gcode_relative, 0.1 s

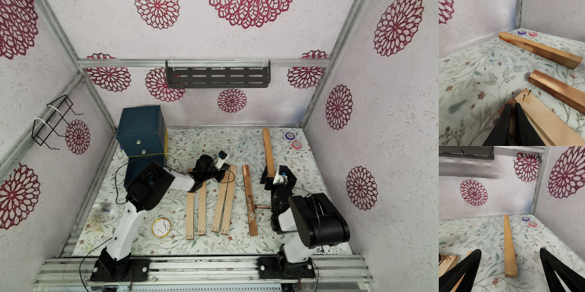R 350 -316 143, 98 -18 -7, -18 -98 1, 94. L 445 -102 32, 57 -72 -41, -78 -62 1, 7. Camera -111 -55 872, 64 -1 -77, -1 -100 0

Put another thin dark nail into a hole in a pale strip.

T2 G91 G1 X-2.4 Y3.1 Z3.8 A0.0 B0.0 C0.0 S6.0
